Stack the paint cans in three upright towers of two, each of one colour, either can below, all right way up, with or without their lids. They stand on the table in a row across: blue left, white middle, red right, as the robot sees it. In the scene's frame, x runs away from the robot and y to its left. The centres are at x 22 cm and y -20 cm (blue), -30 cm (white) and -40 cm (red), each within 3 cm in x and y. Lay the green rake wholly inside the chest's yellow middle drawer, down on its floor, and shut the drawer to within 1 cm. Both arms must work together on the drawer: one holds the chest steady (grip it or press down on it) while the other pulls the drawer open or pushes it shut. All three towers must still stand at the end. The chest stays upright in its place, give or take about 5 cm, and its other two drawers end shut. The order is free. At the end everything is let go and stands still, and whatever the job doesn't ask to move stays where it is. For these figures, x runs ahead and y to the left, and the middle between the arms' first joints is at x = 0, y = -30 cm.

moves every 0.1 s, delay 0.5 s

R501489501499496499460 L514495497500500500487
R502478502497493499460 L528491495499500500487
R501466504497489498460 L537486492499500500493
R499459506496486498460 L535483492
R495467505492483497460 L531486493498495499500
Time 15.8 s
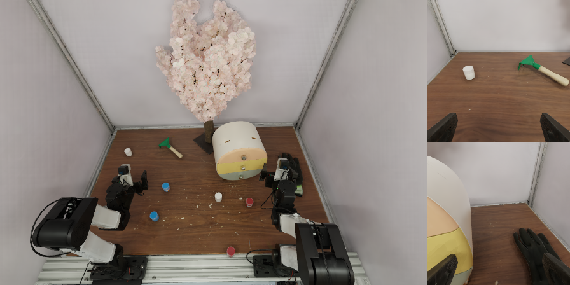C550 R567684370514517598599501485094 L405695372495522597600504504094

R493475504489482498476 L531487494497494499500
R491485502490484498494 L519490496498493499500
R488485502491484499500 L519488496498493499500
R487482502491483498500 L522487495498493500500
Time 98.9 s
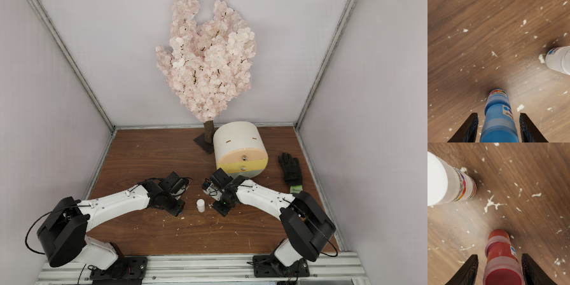C550 R507712333482598511559502581066 L456711335512597519584501446066

R499464506504501501500 L500469499
R506452498503500500500 L494456492
R516450487 L489448486
R528463474 L479457474
R533476469498501496500 L474470469497500502500
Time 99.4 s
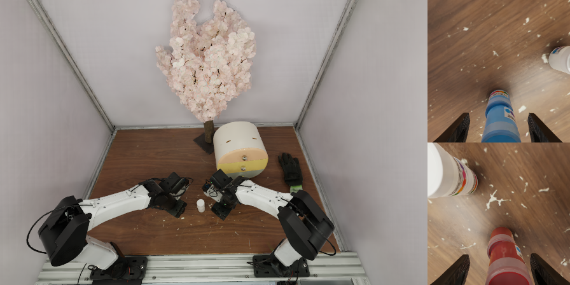C550 R506711334482598511559502581066 L456710335512597520584501446066

R532487470497501496500 L473482469496500503500
R525498478497501495500 L481493477496500503500
R522502481496501495500 L483497479496500503500
R520503484497501495500 L486498481496500503500
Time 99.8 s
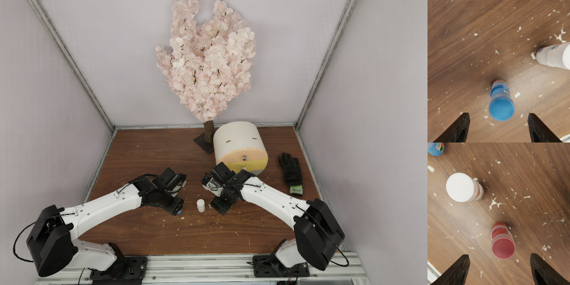C550 R507695333478596516559500581066 L454696333515596523584500446066

R519501485498501496500 L487497482497500502500
R518500486499501497500 L488496484497500502500
R515501489499501497500 L490498486497500502500
R514502491498501497500 L491499488497500502500
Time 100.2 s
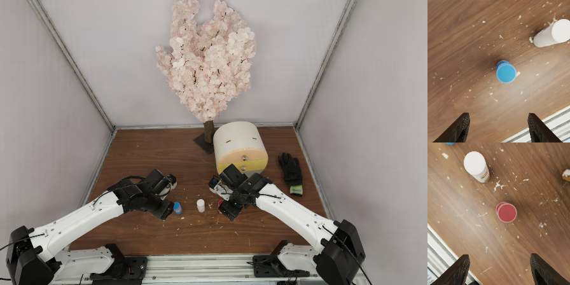C550 R514689326478596516559500581066 L448690326515596522584500446066

R513503492498501497500 L492499489
R512503492498500497500 L492498489
R512502491499500497500 L493498489
R510503493499500497500 L494499490
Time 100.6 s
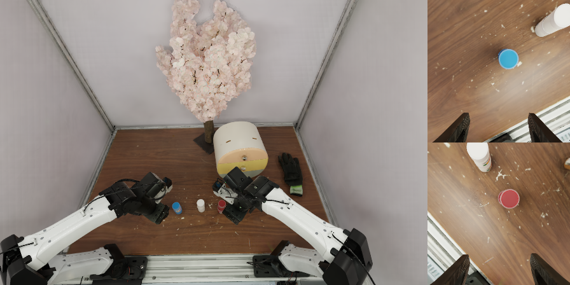C550 R517687322479596516559500581066 L444688322514597522584500446066

R508504495499500497500 L496501493
R507506497498500497500 L498502494
R506506498499500497500 L499503496
R505506499 L499502496
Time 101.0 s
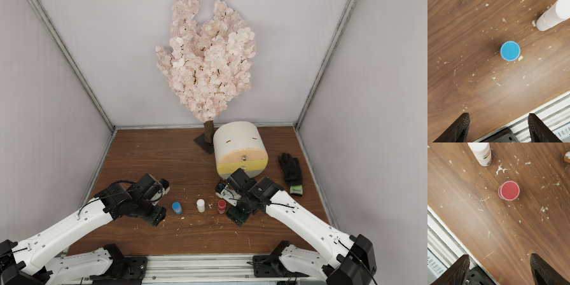C550 R520686320479597515559500581066 L442687320514597521584500446066

R505506499 L499502496
R504505499 L499502497
R503503500 L500501498
hold
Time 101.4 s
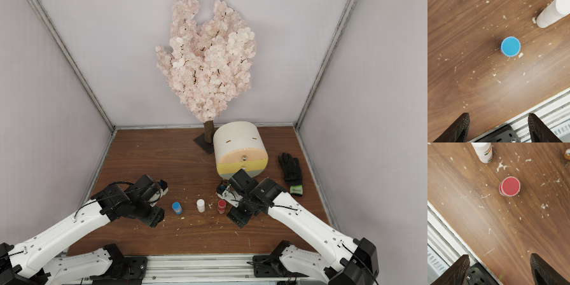C550 R521686319479597515559500581066 L442687319513597521584500446066

hold
hold
hold
hold
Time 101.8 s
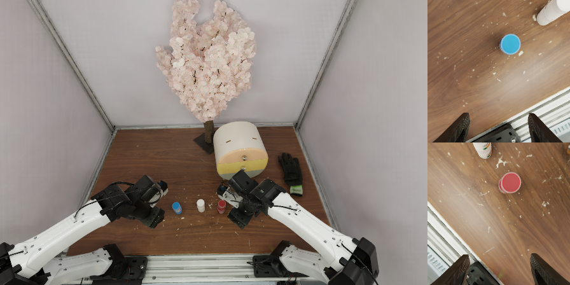C550 R522687319481597514559499581066 L441687318513597520584500446066

hold
hold
hold
hold
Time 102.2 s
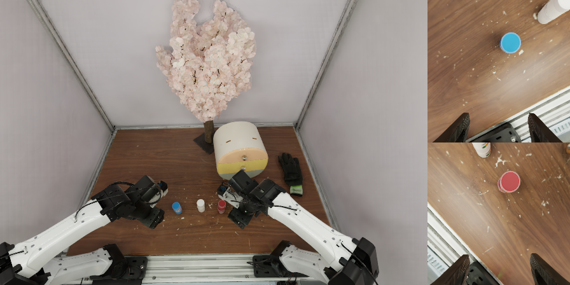C550 R522687319482597515559499581066 L441687318512597520584500446066

hold
hold
hold
hold
